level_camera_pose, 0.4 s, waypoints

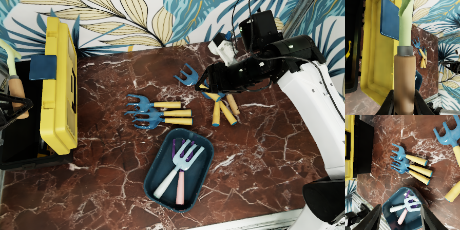R 92 517 305, -62 77 14, 77 57 30, 56. L -298 398 189, 42 69 59, 78 -61 16, 23. Camera 757, 0 92 40, 100 0 0
R523629326438577514577557530056 L425600297542569559578439516023

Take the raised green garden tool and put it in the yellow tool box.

R548658342478593529592510537056 L406635302527586543591462519000
